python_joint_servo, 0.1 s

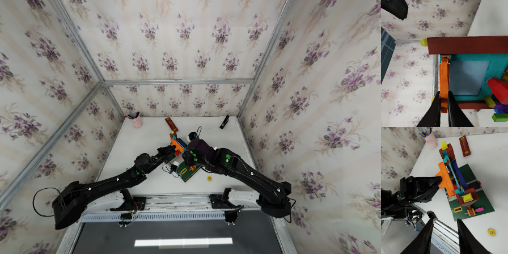R joints 60 66 81 -62 10 41, 168 -60 308, 50 51 -70, 38 -85 -36, 36. L joints -49 64 26 38 -1 91, 246 19 253, 66 -75 0, 2 2 -100, 9. Camera -128 -71 883, 65 -1 -76, -2 -100 0
right.servo_j([1.044, 1.159, 1.417, -1.074, 0.172, 0.709])
right.gripper.move(0.036)
left.servo_j([-0.863, 1.114, 0.458, 0.662, -0.011, 1.592])
left.gripper.move(0.009)

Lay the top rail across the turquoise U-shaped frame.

left.servo_j([-0.860, 1.130, 0.464, 0.671, -0.007, 1.591])
left.gripper.move(0.000)
